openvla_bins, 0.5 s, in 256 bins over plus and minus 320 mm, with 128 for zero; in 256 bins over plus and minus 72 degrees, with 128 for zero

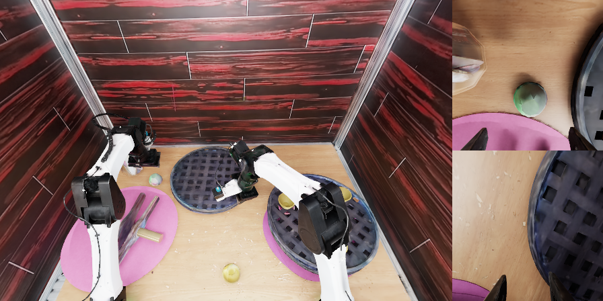R 43 174 798, -24 66 72, -36 -74 56, 41. L -329 63 915, 0 48 88, 100 0 0, 76. Camera 796, -3 -70 -71

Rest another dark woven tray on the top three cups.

124 133 132 127 125 124 108 128 128 128 128 128 128 207
